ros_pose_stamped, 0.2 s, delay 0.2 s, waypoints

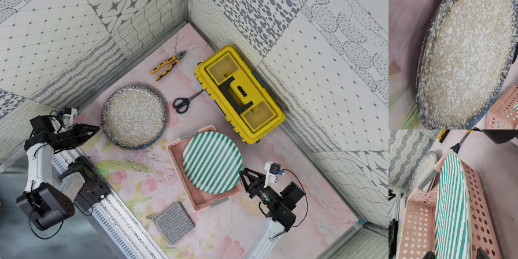R 496 -69 124, -6 94 -34, 57 -25 -78, 33. L 156 427 85, 71 -18 -68, 66 -19 73, 24. Camera 402 111 1210, 5 6 -100, 76 -65 0
right_pose: {position: {x: 0.4965, y: -0.0688, z: 0.1237}, orientation: {x: -0.777, y: -0.262, z: -0.150, w: 0.552}}
right_gripper: {position: 0.0332}
left_pose: {position: {x: 0.1561, y: 0.4272, z: 0.0851}, orientation: {x: 0.731, y: 0.556, z: 0.245, w: 0.312}}
left_gripper: {position: 0.0242}

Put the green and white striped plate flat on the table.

right_pose: {position: {x: 0.4967, y: -0.0690, z: 0.1230}, orientation: {x: -0.777, y: -0.260, z: -0.149, w: 0.553}}
right_gripper: {position: 0.0330}
left_pose: {position: {x: 0.1552, y: 0.4227, z: 0.0888}, orientation: {x: 0.725, y: 0.558, z: 0.239, w: 0.325}}
left_gripper: {position: 0.0256}
